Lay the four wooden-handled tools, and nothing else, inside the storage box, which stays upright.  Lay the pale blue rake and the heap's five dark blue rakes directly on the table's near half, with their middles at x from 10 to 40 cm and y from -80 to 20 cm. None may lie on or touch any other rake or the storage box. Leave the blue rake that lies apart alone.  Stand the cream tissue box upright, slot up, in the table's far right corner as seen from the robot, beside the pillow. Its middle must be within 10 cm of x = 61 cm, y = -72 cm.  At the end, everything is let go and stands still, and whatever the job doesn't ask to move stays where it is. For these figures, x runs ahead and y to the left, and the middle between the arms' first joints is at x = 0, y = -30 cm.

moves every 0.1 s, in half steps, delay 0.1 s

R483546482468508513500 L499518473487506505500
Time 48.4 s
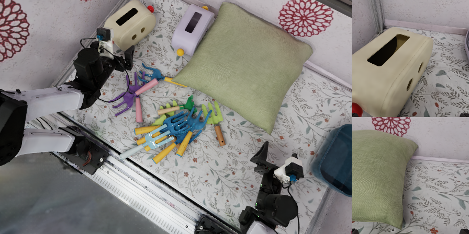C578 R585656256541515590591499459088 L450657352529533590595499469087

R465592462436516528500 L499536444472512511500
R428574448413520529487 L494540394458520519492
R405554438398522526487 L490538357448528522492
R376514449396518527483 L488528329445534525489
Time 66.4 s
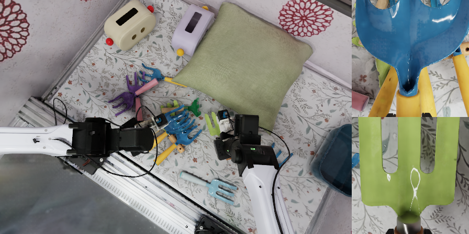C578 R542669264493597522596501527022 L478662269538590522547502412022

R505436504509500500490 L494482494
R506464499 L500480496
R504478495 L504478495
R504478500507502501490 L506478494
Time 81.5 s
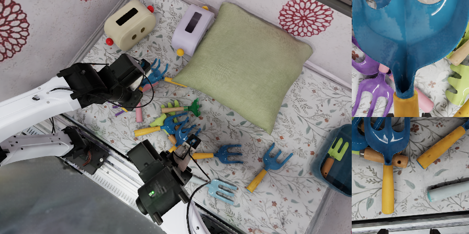C578 R493652246514597519579500439035 L460657306517596522579500439022

R467550523507514492500 L361516554489504508490
R503554519504512491500 L358514546490504508490
R515536515505508493500 L358524528490504508490
R520524507504506491500 L362534514489504506490
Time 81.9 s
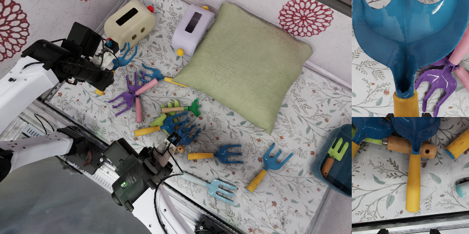C578 R487658248516597519577500437035 L438657317512597521584502446022

R515512507504504491500 L408564516497508504490
R516510505504504491500 L452592524505512502490
R515510503502504492500 L494616515504516498490
R517510502502504492500 L507624508503512496490
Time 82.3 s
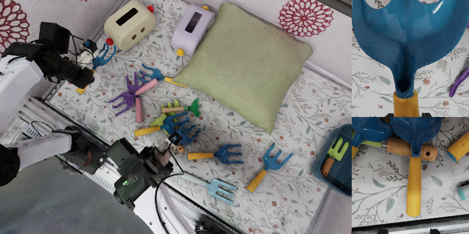C578 R488659248516597520577501436035 L420669319507598518585503447022

R514510501501502493500 L510600506502508495490
R512508500501502493500 L510576506503506494490
R505504502 L510554506502504495490
R504502500 L509550495499502494490
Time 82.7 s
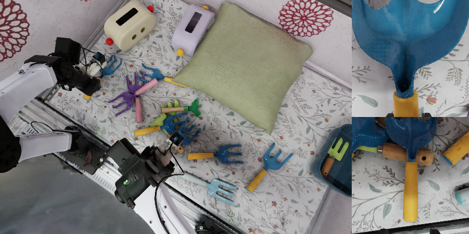C578 R489661249520596521576499435035 L420681319508598517583503445022

L508540489495502496490
L508530486495502496490
L509520491
L509518491
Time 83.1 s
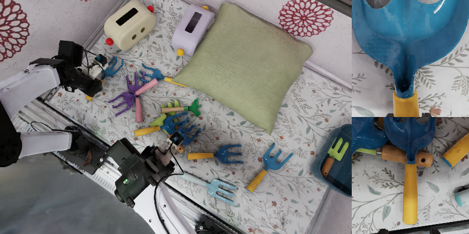C578 R489661249520596521576498435035 L420684319508598517583503445022

L508518486495502496490
L507518485495502496490
L507516487495502496490
L507510492
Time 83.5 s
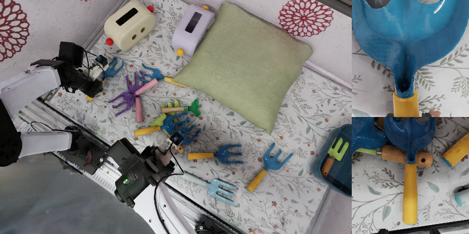C578 R489661249520596521576498435035 L421685318509598517583502445022

L505506493
L501506490
L499504489
L499504489
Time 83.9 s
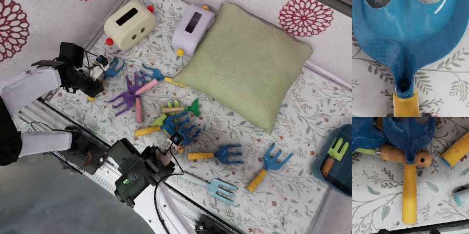C578 R489661249520596521576498435035 L421686319510598517583501444022

L499504489
L500504491
L498504492
L498502492
L498502492
L499502494
L499502494
L499502494
L499502494
L499502494
L499502494
L499502494
R495518512505500504500 L499504494496500502520
R493538524508500507500 L499504494498500501520
R497566531510502506500 L498504496498498501517
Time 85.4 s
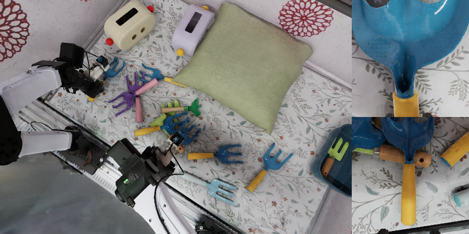C578 R490662248521596521576498435035 L421687317510598514583500444032

R497582536512502505500 L501494518509498500500
R500582534509500504500 L502472520509498500500
R502576533507498501500 L500458509504498500500
R502558533507498501500 L498420505503498501500
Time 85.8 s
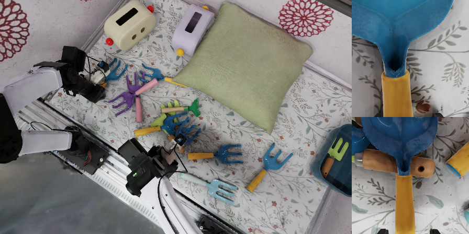C578 R492674250521596520574498433035 L421688312509599507583496444040

R501548531507496501500 L501384513504498500500
R504540523504496500500 L501360531515498499500
R505536518 L503356535518498499500
R502524517504496498465 L503382535520498498500
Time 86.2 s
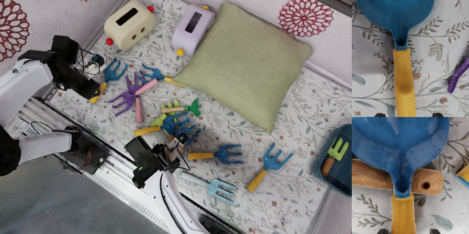C578 R494682251521596521574498433035 L421673313509599506583496444040

R501518513504496498465 L503404539521498497500
R498512513504496498479 L503440535520498498500
R500510512502496499479 L503460530517498498500
R499510510502498499479 L505470529517498498500
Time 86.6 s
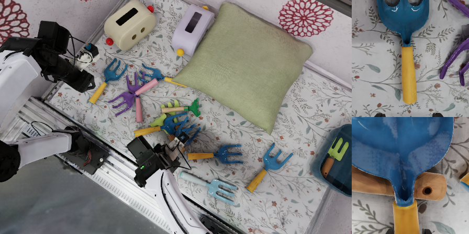C578 R494683252521596521574498433022 L421662314509599508583497444040

R499510510 L505470534520498498500
R505492502498498496490 L505470538521498497500
R510474492494498494490 L504470541521498497500
R513444486492498493490 L504472537521498497500
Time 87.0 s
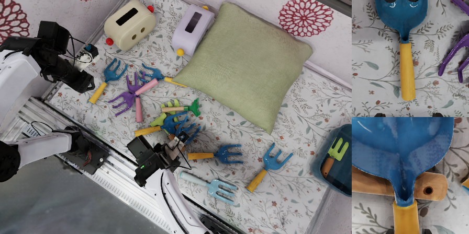C578 R495683253522595522575498434022 L421662314509599507583497444040

R512416484492500493490 L504480528517498498500
R504382491 L502490517511498499500
R500358496501500502490 L501496511
R495362503506500506490 L501500506
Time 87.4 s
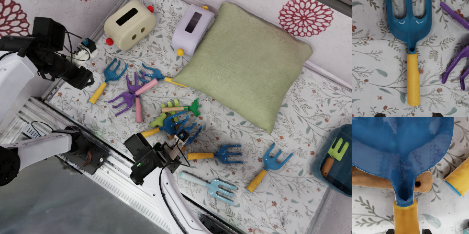C578 R495676252525595518575492434022 L421659317510598515583500444040

R494380506509500509490
R499422498506500506490
R502452492
R504464491
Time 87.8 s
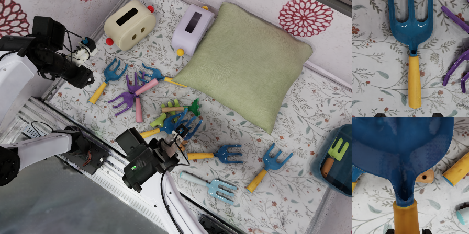C578 R494663254523595521575496434022 L421659318510598516583501445040

R502464495
R500464496505500504490
R497466499505500504490
R497474499505500504490
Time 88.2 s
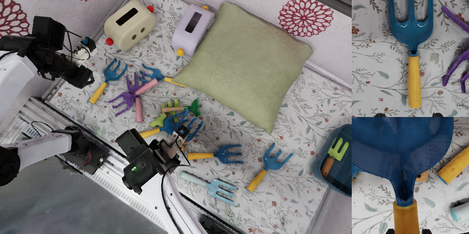C578 R494660253523595521575497434022 L421659318510598516583501445040

R497488499
hold
R499506498
R498506501
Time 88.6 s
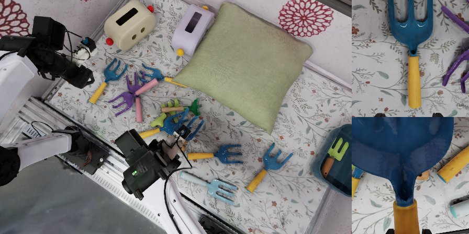C578 R494658254522595522575498434022 L421659318510598516583501445040

R498506501
R497506499
R497506499
R498506501
R500506500
R500506500
R498504501
R518504504499502503490 L516498491500504500500
R538504507500504504490 L533498484500510500500
R583504509500508504490 L564496472502518499500
R618496511501508506490 L585492460504522498500
R644486508504508507490 L605490438505528497500
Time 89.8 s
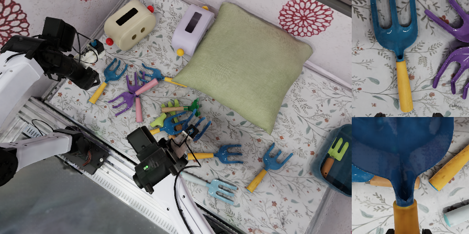C578 R502660254522596519572497431022 L429658316511598515578501437040

R651484506504506507490 L612492421505530497500
R652488490501504506490 L606496403503530496500
R648494478498502505490 L596496397503528496500
R643498458497500504490 L581496385503526496495
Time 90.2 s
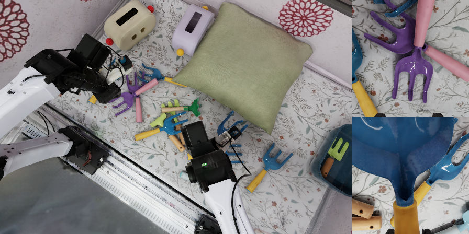C578 R530659254522596517563499423022 L449656304517597515560502420040

R639496446497500504490 L571496379503526496495
R631496431498500505490 L553496373503524496500
R624494423501500506490 L540498373501522497500
R612498405501500506490 L535518401501514493500
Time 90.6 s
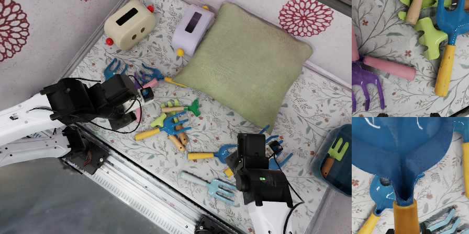C578 R555658243521597511555498417022 L464654282524596512539502408036

R601498392499498507490 L538536431500508491500
R586500382500498504490 L521554472500498496500
R573500376500498504490 L514558497502494499500
R554512370498498505490 L508542507502494499500
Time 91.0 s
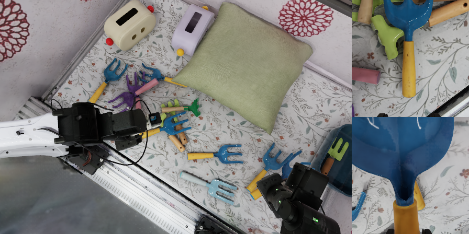C578 R574658224519598510546500411022 L468659270526596508531500405036

R543522370497498504490 L507524508504494498500
R534554417501492497490 L507508508503496496500
R535578465506486490490 L503506505
R523596504506482490490 L500508504
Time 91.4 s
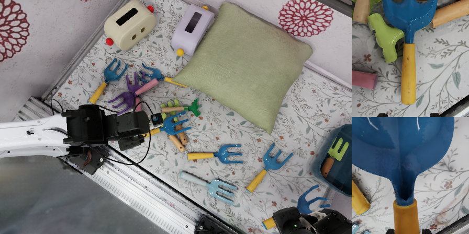C578 R582663203518598506537498407022 L469662270525596509532500405036

R520598516509486491490 L498508505
R520578519510490492490 L498506505
R517558518510494492490 L497504504
R516540516508494493490
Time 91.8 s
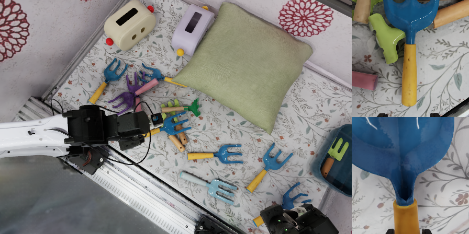C578 R581679201516599505543497410022 L469663270525596510533501406036

R507536512507496496490
R503524510506496499490
R503514510506496499490
R506504511505498497490
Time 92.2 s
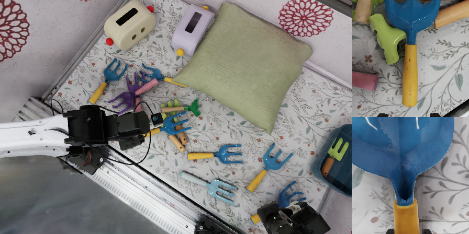C578 R581685201516599505543498410022 L469663271525596510533501406036

R506502511505498497490
R504502507
R502502508
R501502506
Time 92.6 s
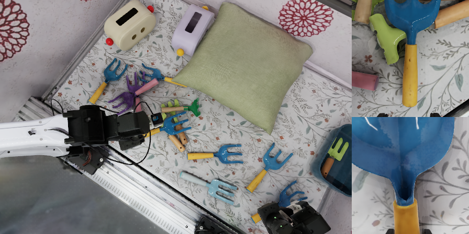C578 R582684202518598506544498410022 L469663271525596510533501406036

R500502504
hold
hold
hold
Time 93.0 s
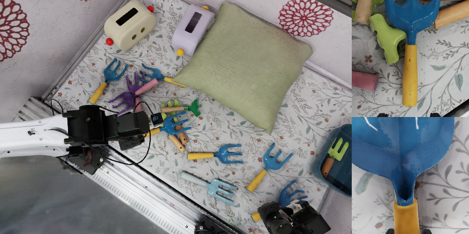C578 R582685202518598508544499410022 L469663271526596510533501406036

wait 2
R499502498500500500520 L518516504501502493500
R499504498500500500520 L538530507502502487500
R499504498500500500517 L548560508502504487500
L553578510502504487500
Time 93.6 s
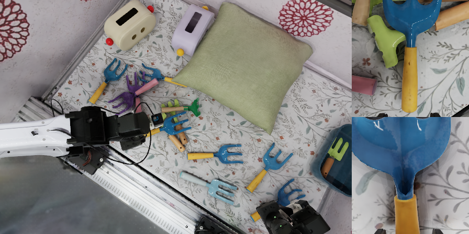C578 R582685202518598508545499410040 L471667271528596510533501406036

R485484490495500507500 L546580509502504492500
R472466481492500514500 L542568509502504492500
R469424481490500515500 L540548510502504492500
R478384485492500511500 L534542509502504495500
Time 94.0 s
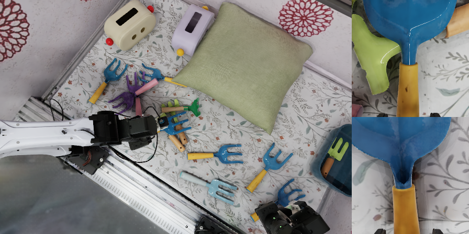C578 R580683201514599506545499411040 L473680271527596510532501405036

R487362505496502502500 L523536508
R485360518498504496500 L515534506500502500500
R454398546497508495500 L507524505500502500464
R430432568495514496500 L506516503501502502464
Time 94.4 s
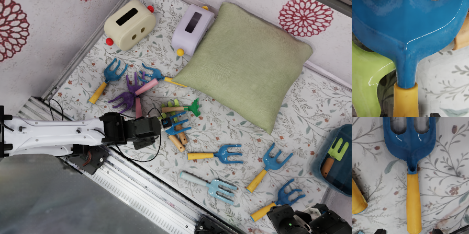C578 R581663206518598509546500411040 L475685272527596510532501405029

R410464581496522497500 L504510503500502500479
R414474584498532496500 L501510502499502503479
R421476589500538496500 L499510503499502503479
R426472593502540492500 L499510503
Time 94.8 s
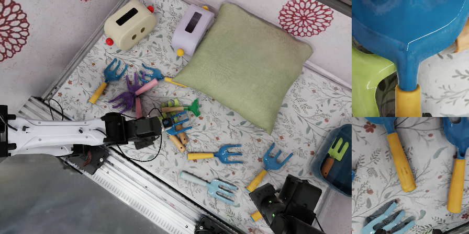C578 R565657222517598508550498414040 L476686272528596510532501405022

R427472592504540491500 L487496501499502510490
R429472591504538491500 L473480497497500515490
R446476573505536493500 L465450494496500518490
R463478557505532493500 L467422493495500516490
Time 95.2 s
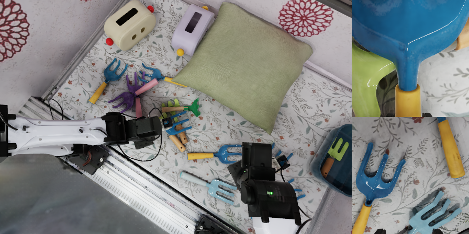C578 R550655239518598507543499410040 L475685272525596510531501405022

R487482526502524492500 L485384497499500507490
R501484506500518491500 L500362500500500500490
R509488495500512491500 L510376501501500493490
R510488492498510492500 L513398502501500493490
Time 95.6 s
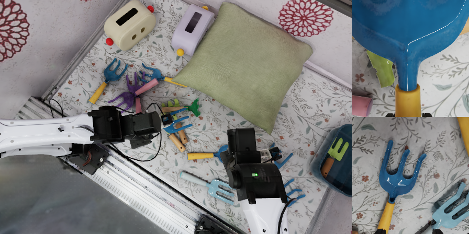C578 R546654245519598507534501406040 L476666272525596510532502405022

R509488495498506492500 L500442500
R509488495498506492500 L497468499
R507490496498504492500 L495482498
R505494497499502494500 L497482499
